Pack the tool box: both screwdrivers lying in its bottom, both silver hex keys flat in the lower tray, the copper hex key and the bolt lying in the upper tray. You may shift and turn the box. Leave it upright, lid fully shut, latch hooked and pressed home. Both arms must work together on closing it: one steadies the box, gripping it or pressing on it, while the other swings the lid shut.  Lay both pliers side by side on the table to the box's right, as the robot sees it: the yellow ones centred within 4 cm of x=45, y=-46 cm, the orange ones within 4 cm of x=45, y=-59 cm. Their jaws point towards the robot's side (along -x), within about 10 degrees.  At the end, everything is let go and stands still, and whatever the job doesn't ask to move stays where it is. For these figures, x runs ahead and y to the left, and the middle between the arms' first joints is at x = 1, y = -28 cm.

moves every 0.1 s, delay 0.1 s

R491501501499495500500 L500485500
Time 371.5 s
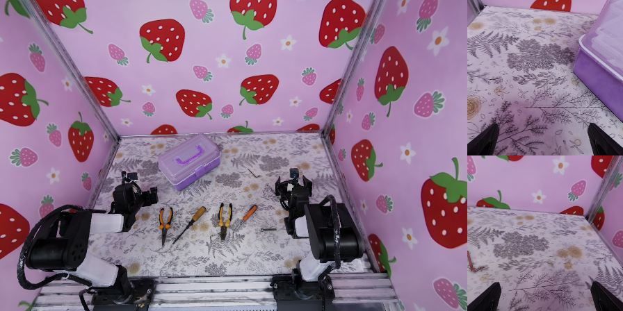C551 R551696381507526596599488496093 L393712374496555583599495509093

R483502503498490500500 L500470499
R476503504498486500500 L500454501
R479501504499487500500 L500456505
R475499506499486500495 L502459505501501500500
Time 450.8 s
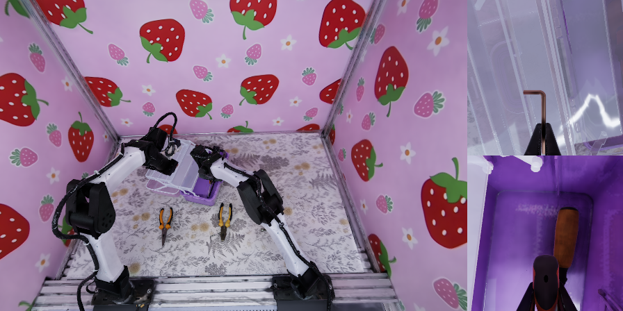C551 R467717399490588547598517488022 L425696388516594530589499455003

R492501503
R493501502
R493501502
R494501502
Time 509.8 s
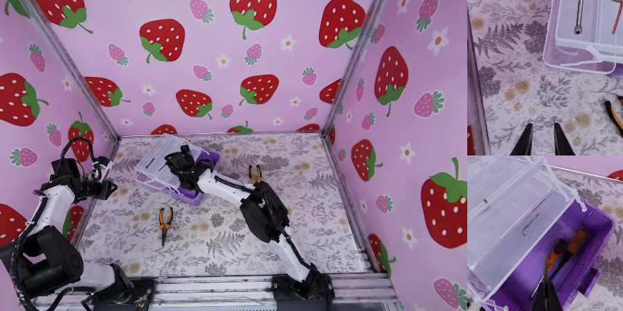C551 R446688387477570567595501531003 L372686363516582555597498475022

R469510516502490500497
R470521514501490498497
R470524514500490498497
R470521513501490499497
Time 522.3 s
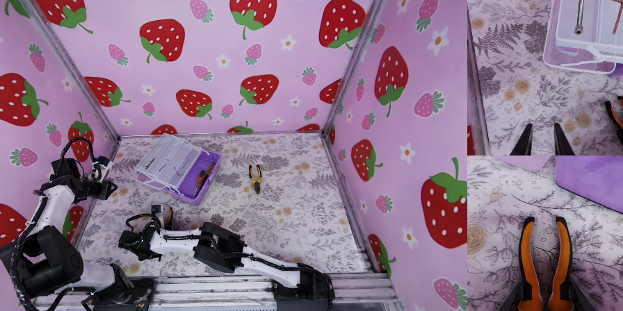C551 R419724343492572569599500512047 L372686363516582555597498475022

R499498499500500500460
R499498499500500500460
R499498499
R499498499
hold
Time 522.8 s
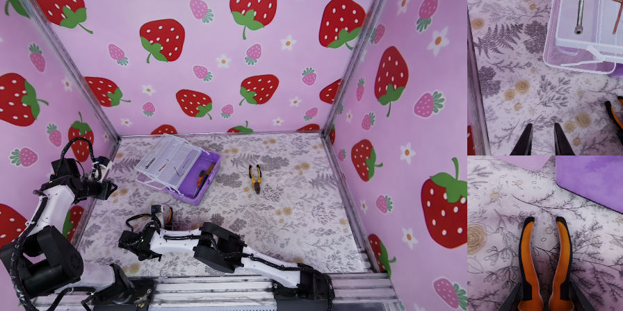C551 R419724343492572569599500512047 L372686363516582555597498475022

hold
hold
hold
hold
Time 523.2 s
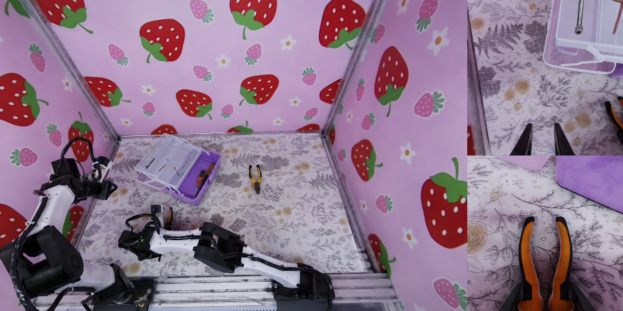C551 R419724342492573568599500512047 L372686363516582555597498475022

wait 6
R501485501
R502470501
R506458499
R510448496
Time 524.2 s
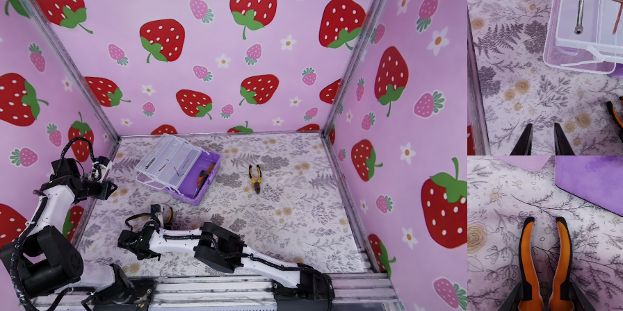C551 R420721342494573568599497512047 L372686363516582555597498475022

R516441494
R519432493501500504490
R521430492501500505490
R522435490501500504490
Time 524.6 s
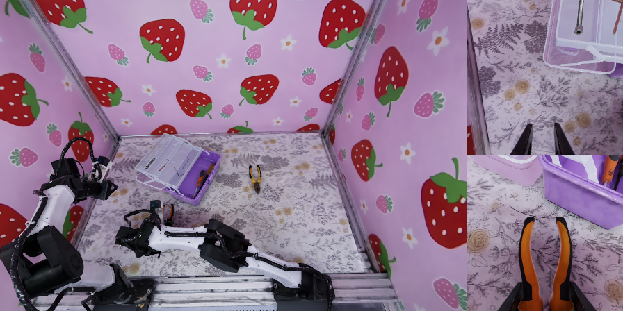C551 R425709342494573568599498512047 L372686363516582555597498475022

R529445493501500503490
R537452496
R543465504
R543473513
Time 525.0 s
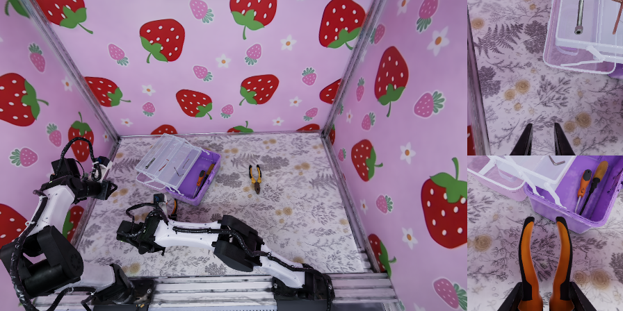C551 R434698340494573568599497512047 L372686363516582555597498475022

R528480513501500504490
R526484518501500505490
R526486518502499506490
R522487511501499505490
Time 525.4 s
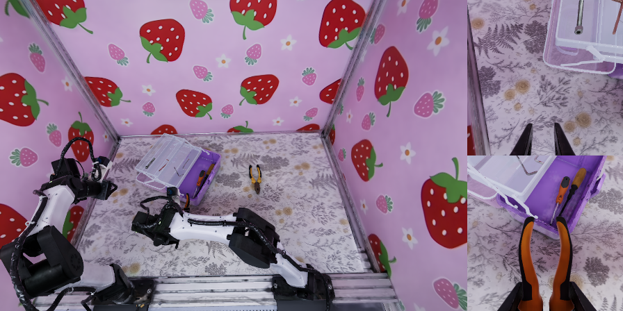C551 R445697345497574567599495510047 L372686363516582555597498475022

R523485513502498506490
R523485517502498507490
R521489512502498506490
R524489516502499506490
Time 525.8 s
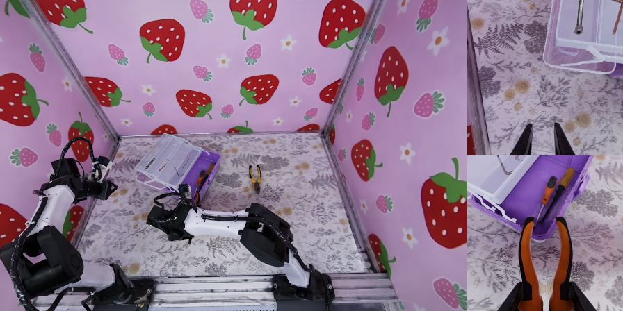C551 R455698349498574567599495510047 L372686363516582555597498475022

R524490517502498507490
R520490512502498506490
R522489515502498506490
R523489517503498507490
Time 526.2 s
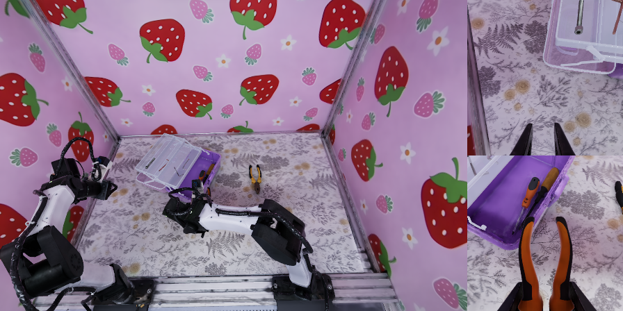C551 R464699354498574567600495509047 L372686363516582555597498475022

R519491512503497506490
R522491515503498506490
R523491517503497506490
R517491513503497506490
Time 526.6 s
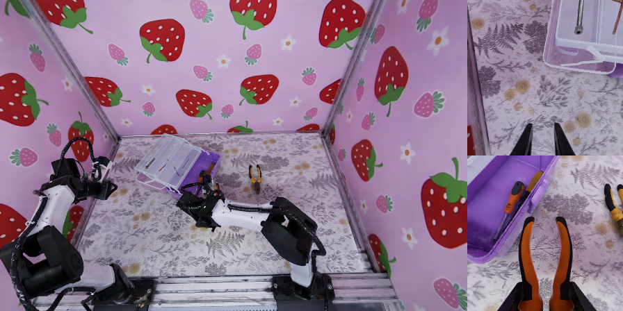C551 R473701358498575566600495509047 L372686363516582555597498475022

R521491515503497506490
R522491517504497507490
R517491512503497506490
R520491516504497506490
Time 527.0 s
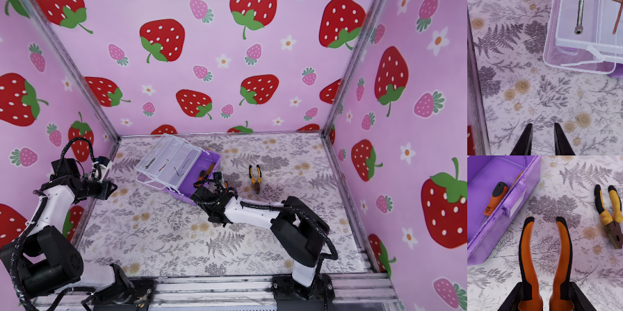C551 R483702363499575566600495507047 L372686363516582555597498475022

R521491518504497507490
R516492513504496506490
R520491516504497506490
R521491518505496506490
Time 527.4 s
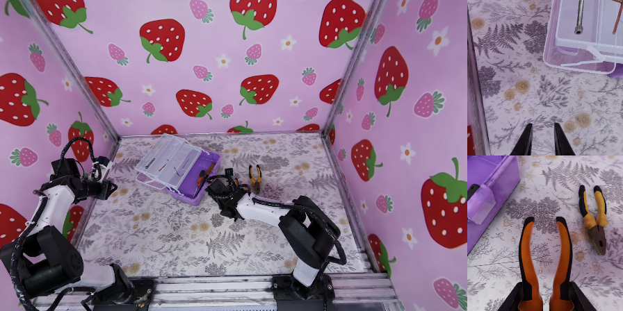C551 R492704368500576565600495506047 L372686363516582555597498475022

R514490514505496507490
R519491516505496506490
R520491519506495506490
R514490515506495506490
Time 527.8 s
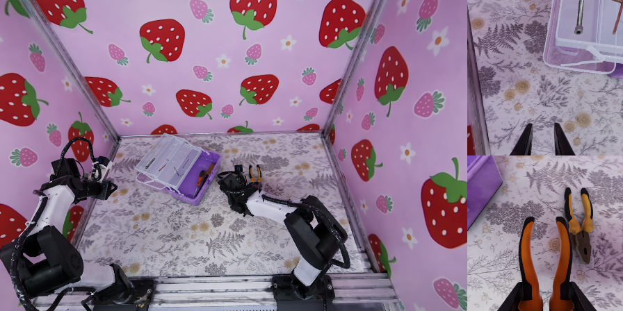C551 R501706372499577564600495507047 L372686363516582555597498475022

R518490517506496506490
R519489519507495506490
R512488516507495507490
R518489518507496506490
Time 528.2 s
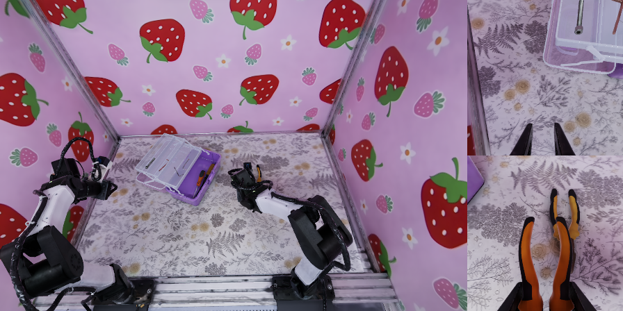C551 R511708376500577563600496505047 L372686363516582555597498475022

R519489520508495506490
R512488517508494506490
R518489519508495505490
R519489521508494505490
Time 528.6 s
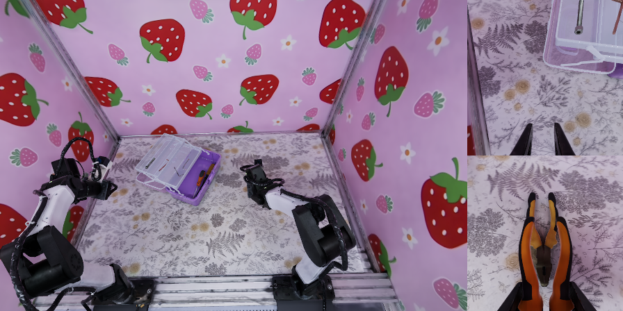C551 R520709381500577564600497504047 L372686363516582555597498475022

R512490517507494505490
R518493519507495504490
R519496520506494504490
R512497517506494504490
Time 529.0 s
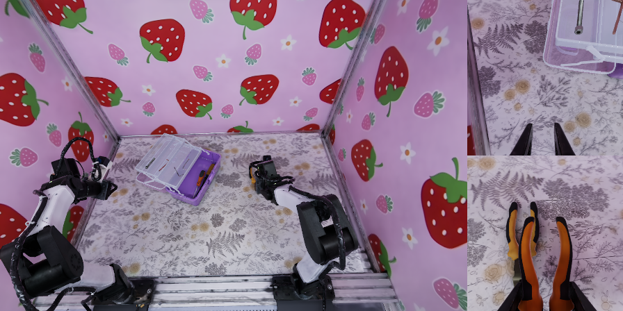C551 R528709385498577564600498505047 L372686363516582555597498475022

R518497520506495503490
R519494523508494503490
R512492522508494503490
R517492525509495503490
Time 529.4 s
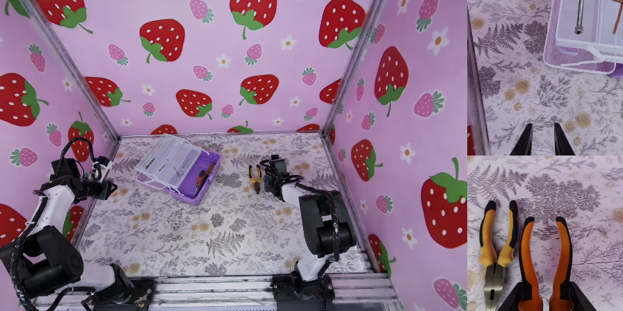C551 R538714388499579562600498504047 L372686363516582555597498475022

R518491529510494503490
R512488529511494503490
R513493528511494503490
R509496526511494503490
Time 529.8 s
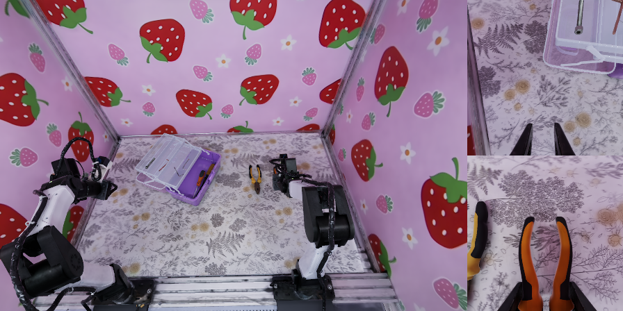C551 R546717391500579562600498503047 L372686363516582555597498475022

R508498526511494503490
R505494523510494502490
R501492521511495502490
R496490521512495502490
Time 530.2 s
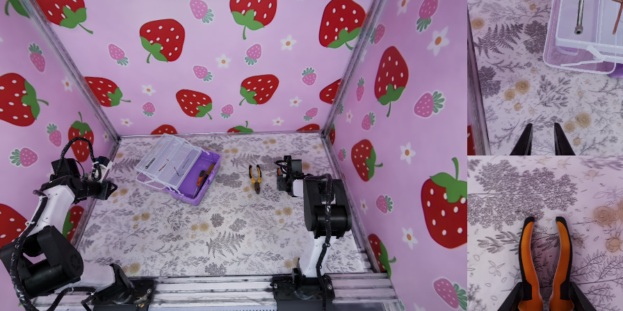C551 R550722394498579561600499504047 L372686363516582555597498475022

R494493518511495502490
R495495515510495502490
R495496512508496502490
R496498510507496503490
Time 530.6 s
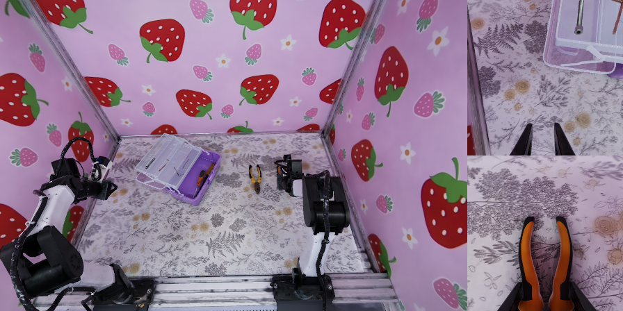C551 R550723397497576565600499506047 L372686363516582555597498475022

R496501507506496502490
R496502506505496502490
R496501504504497502490
R496500502503497502490
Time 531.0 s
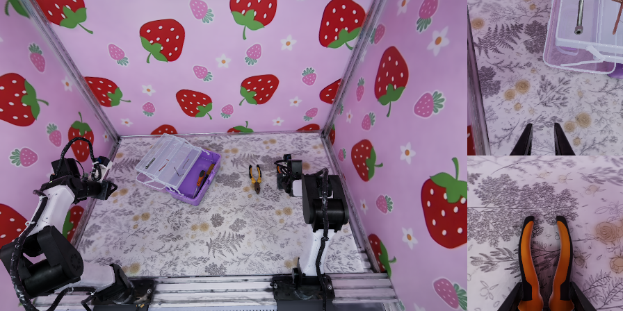C551 R550724398497574567600499506047 L372686363516582555597498475022

R496500500503497502490
R496500500503497502490
R496500500503497502490
R496500500503497502490
R496500499502497502490
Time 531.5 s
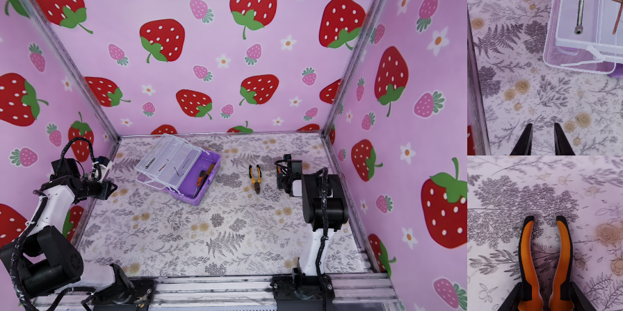C551 R550724399496574567600499506047 L372686363516582555597498475022

R496499499502497501490
R496499500
R497499500
R498499500
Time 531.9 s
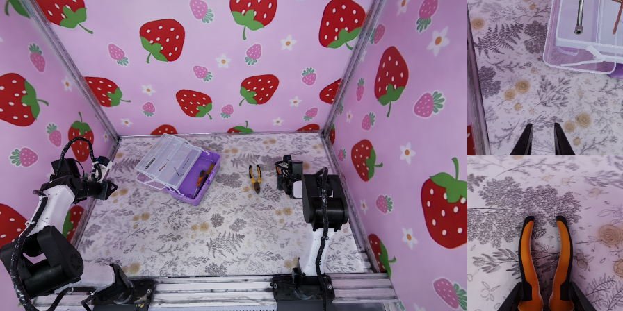C551 R549724399494573568600500509047 L372686363516582555597498475022

hold
hold
hold
R500499500500501500522 L503507513504502495500
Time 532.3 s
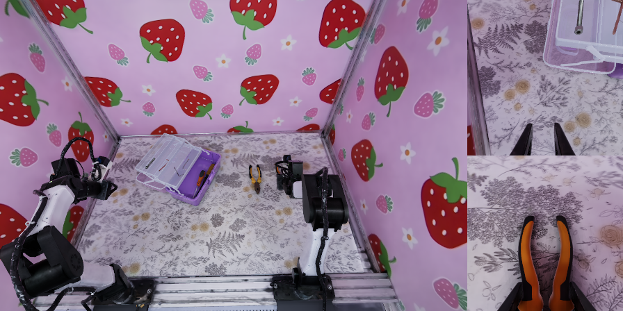C551 R549724399494573568600500509047 L372686363516582555597498475022

R500499500500501500522 L506515525509504490500
R500499500500501500520 L508522537513505485500
L511527541514505482500
R497485500500499500500 L510523540515505483500
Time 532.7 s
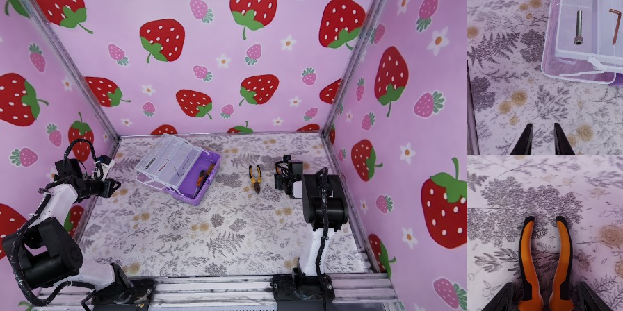C551 R549724399494573568600500509068 L374693370526576560595490471022

R494471500500498501500 L510515538516505484500
R491458501501497501500 L510510535516504486500
R479451506504492501500 L510511534515505485500
R467454508505488502500 L512514535515505484500
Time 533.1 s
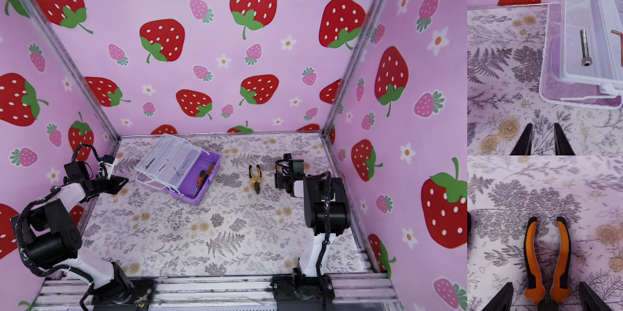C551 R548717398492572569599501511068 L375698380536564568593482468022

R466468505503488502500 L511513529513505486500
R462478503502486502500 L509506519510504490500
R460480504503484502500 L508498509508503494500
R469480506503487501500 L507496505506503496500
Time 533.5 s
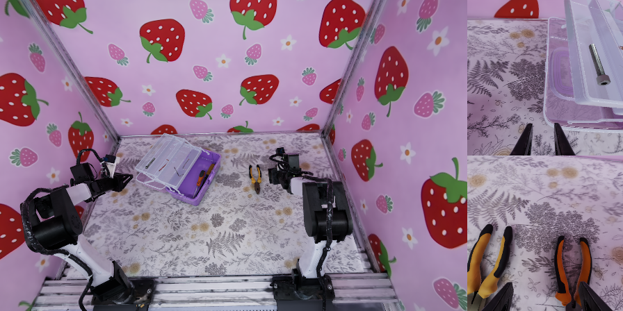C551 R536711399481571568597503523068 L375702387542555572591476465022

R465479508505486502500 L507500501503503496500
R461481508505485502500 L507503499501503497500
R454482508506482502492 L507504498501502497500
R449483509506480503492 L506505498500502497500
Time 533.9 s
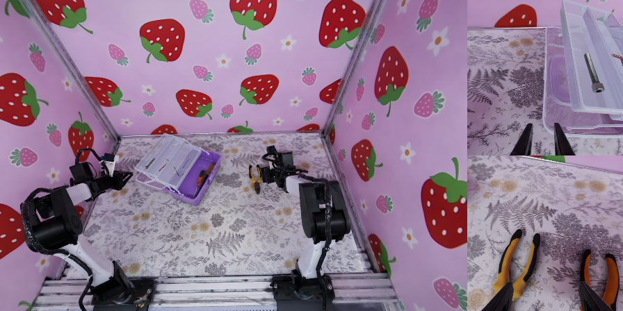C551 R525707400470567567593504537065 L375700387544552573590476463022

R449486509506480503488 L505505499
R449489509506480503492 L502503500
R449489509506480503489
R448486510507480503493
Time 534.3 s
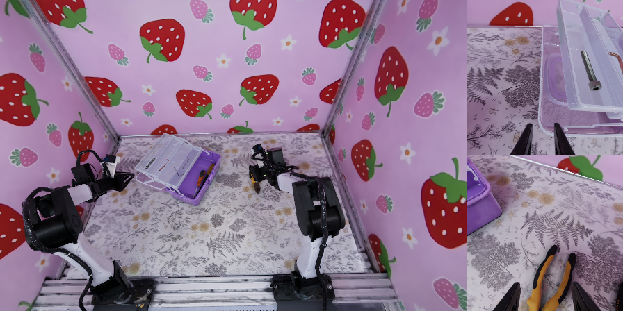C551 R509706402456564562584505554050 L377702387546551573589474462022

R448484510508480503490
R448484509508480504493
R448486508507479504489
R448487507507479504493
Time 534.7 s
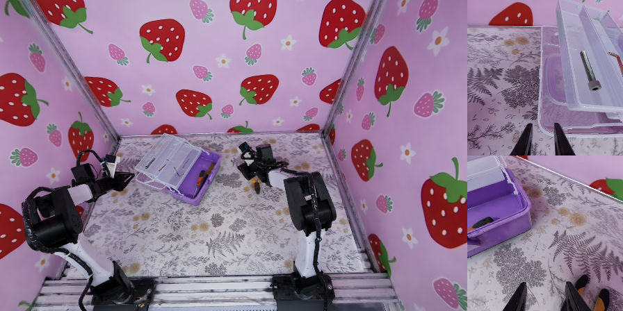C551 R493703404442559556572505569037 L377702387546551573589474462022

R463489505506485503500
R466490503505486502493
R468490503504487502493
R467490506504487502500
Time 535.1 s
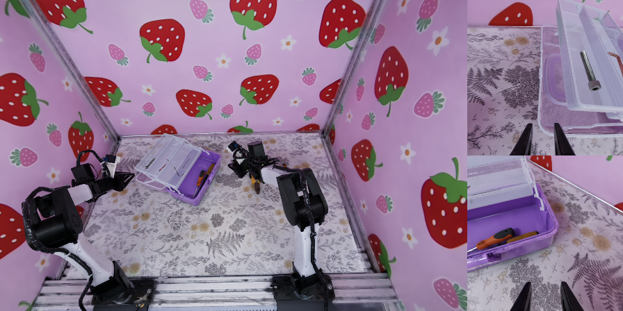C551 R482700405433555551562503579027 L377702387546551573589474462022

R474494502503490501500
R478498499501491501473
R481499498500492501473
R481497500501492501490
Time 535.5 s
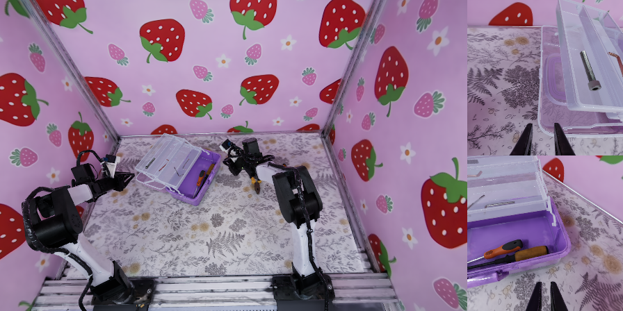C551 R476699406429552547555501583000 L377702387546551573589474462022

R482497500501492501500
R483497500501493500500
R484498500500493500500
R484498499500493500500
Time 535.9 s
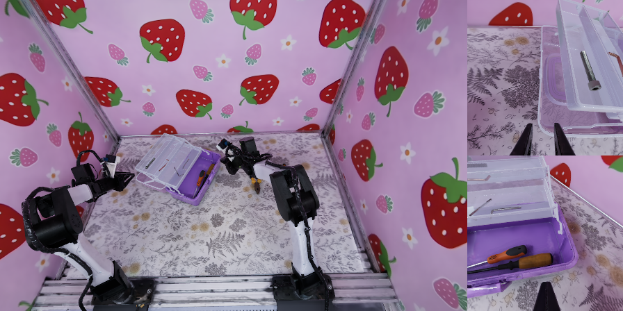C551 R472698406426551544551500586000 L377702387546551573589474462022

R484499498500493500500
R487499498500495500500
R490500498499496500500
R493500498499497500500
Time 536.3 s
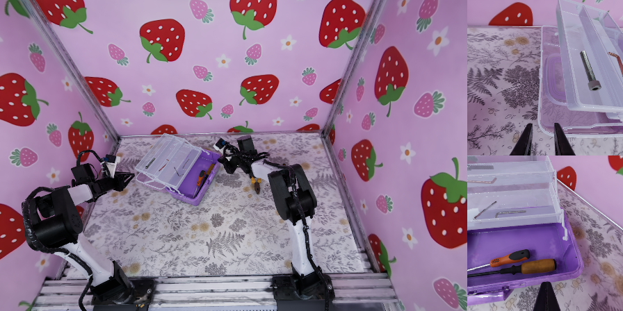C551 R469697406424551542548499588000 L377702387546551573589474462022

R494500499
R494500499
R494500499
R495500499
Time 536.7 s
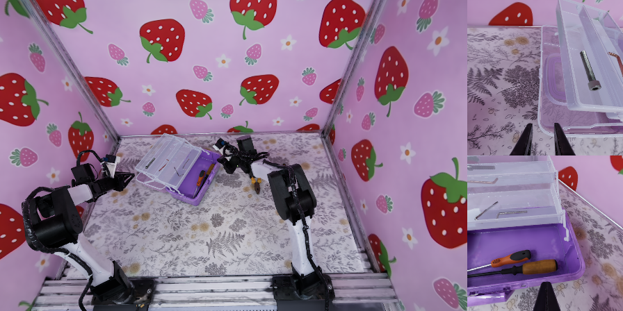C551 R469697406424551541547500588000 L377702387546551572589474462022

R496500499
R498501499
hold
hold
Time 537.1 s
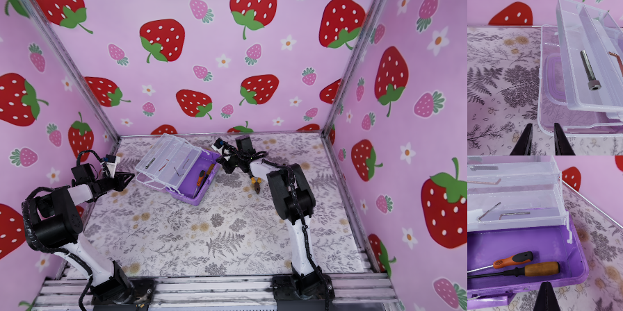C551 R468697406423551539546500589000 L377702387546551572589474462022

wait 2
R498504502 L503507506
R496508503 L506513511
R495508503 L506514512
R494508503 L505512513
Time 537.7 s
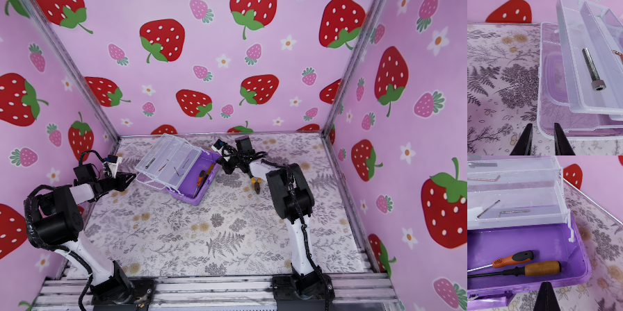C551 R467701406424552538545502589000 L379706388548552571588472461022

R495504505 L501507513503498502500
R495502507503501502500 L500505513504498503500
R496500507503502502500 L499503511503498503500
R498497506503502501500 L500504510502498502500
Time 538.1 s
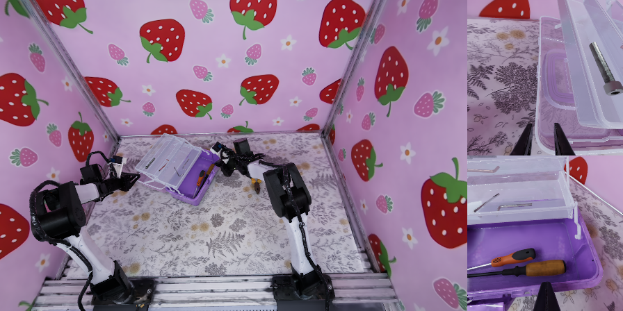C551 R466704406423552537545502589000 L380709390548552571588473461022

R498495505503502501500 L500504510502498502500
R499494505502502501500 L499504510502498502500
R500494506502502501500 L499502508503498502500
R501495506502502501500 L498501508503498502500
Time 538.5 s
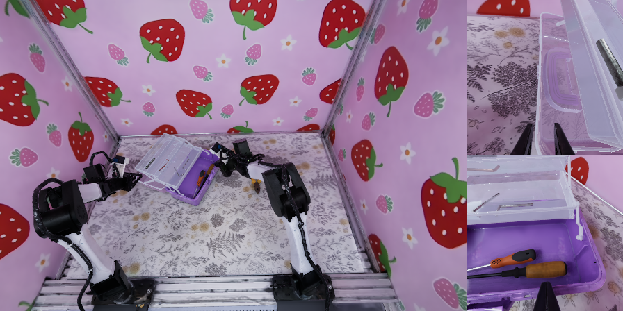C551 R465704406423552537544501590000 L381710392547552571588473461022

R501496505502502501500 L499502507
R501498504 L499502506
R502499503 L499502504
R502500502 L499502503
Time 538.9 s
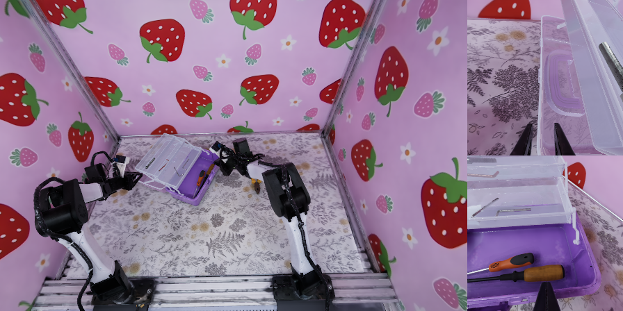C551 R465702407423550539545500589000 L381711393547551572588474461022

R502501501 L498502503
L498502503
L498501502
L499501502
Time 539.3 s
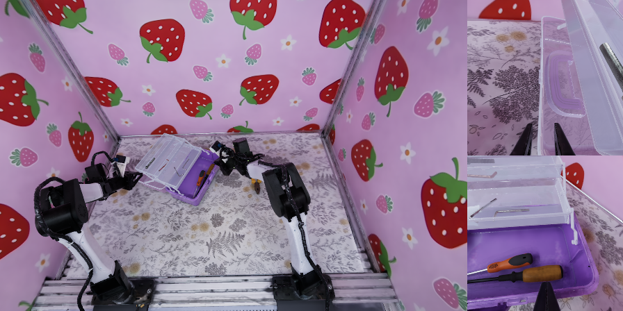C551 R465702407423550539546500589000 L381711393547551572588474461022

L499501501
L499501500500500500477
L500501499500500500477
L500502498499500500492
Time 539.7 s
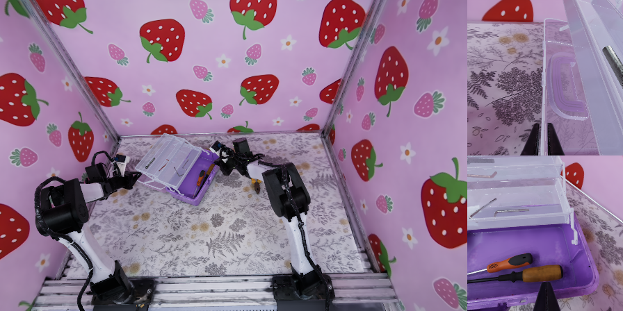C551 R465702407423550539546500589000 L380710394545551573589476462006

L501502498499501499494
L501502498499501499494
L500502498499500499494
L501502498
L501502498
L502502498
L501502498
L502502498
L501502498
L502502498
L501502498
L501502498
L501502498
L502502498
L502502498
L501502498
R500506499 L501502498
R500511500 L501502498
R500515500 L501502499
R500517501 L501502499
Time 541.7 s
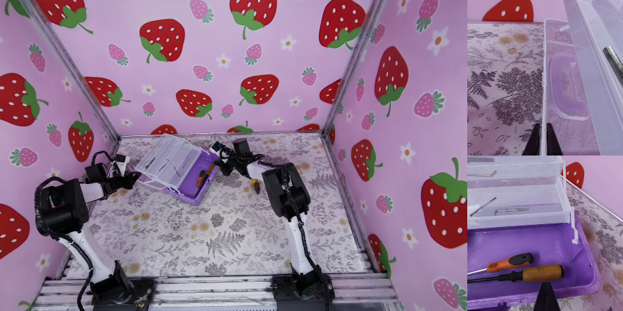C551 R465704407423550540546500589000 L380710394545551573589475462006

R500513500 L502498499500500502494
R500509500 L502494499502500505494
R501510499 L501485499504500511494
R501510498 L501477498506499516494
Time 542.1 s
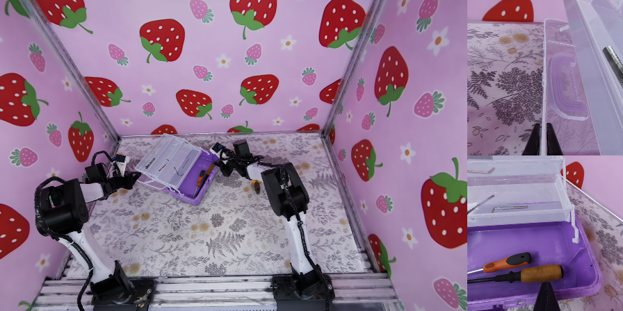C551 R465704407423549540546499589000 L380710394545551574589476462006

R501510498 L502467499509499523494
R500510498 L503458501512500528494
R500510498 L505453502514501532494
R501510497 L507452501515501532494
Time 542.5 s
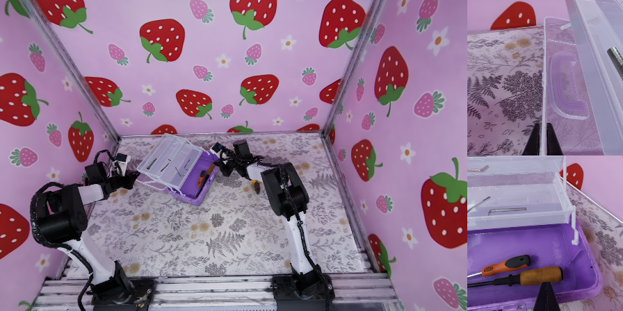C551 R465704408422548541546498589000 L382702392533554578593497463006

R502509497497500499500 L510453500515501532494
R502509497497500498500 L512454499515501532494
R501509496497500498500 L514455498515501533494
R501509496497500498500 L517457498515501532494
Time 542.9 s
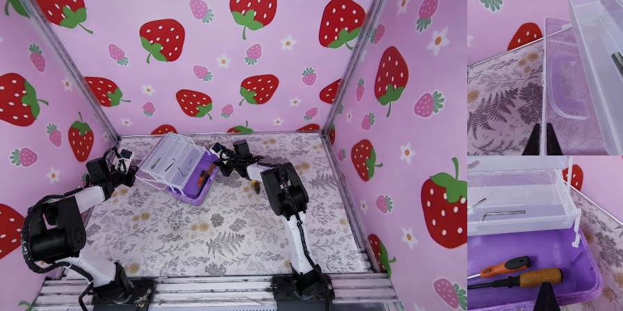C551 R464704408422548541546498589000 L385693391520553583591521464006

R502509497497500498500 L519459496514501532494
R502508497497500499500 L521461495514501532494
R502508497497500499500 L523464494514502531494
R501508496497500499500 L525466493514502531494
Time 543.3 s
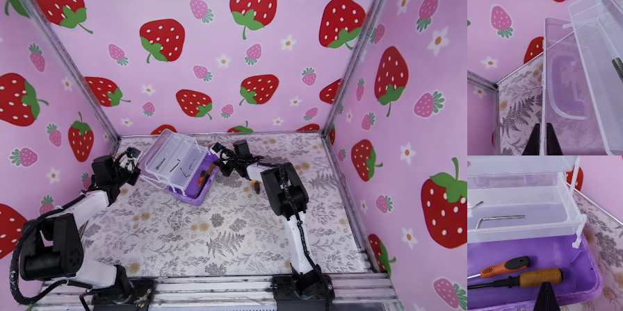C551 R464704408422548541546498589000 L391684388507547588581549468006

R501508496497500499500 L527469493514501531494
R501508497497500499500 L529471492514501531494
R502508497497500499500 L530474491513501530494
R502508497497500498500 L529478489512501529494
